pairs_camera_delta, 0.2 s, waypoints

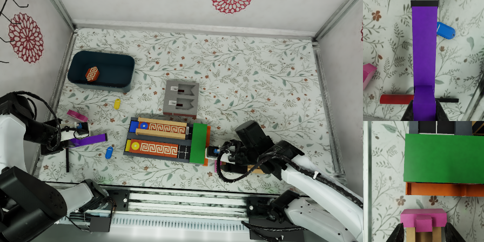R 138 133 726, -51 25 82, 9 -94 34, 49. L -375 71 708, 19 29 94, 22 92 -33, 20. Camera 800, 2 -33 -94

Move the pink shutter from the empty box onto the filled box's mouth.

R: position x=+1 y=+4 z=+13 rotation rx=+0.0 ry=+0.1 rz=+0.1 grip=-1 | L: position x=+0 y=+1 z=+0 rotation rx=+0.1 ry=-0.1 rz=+0.0 grip=-17
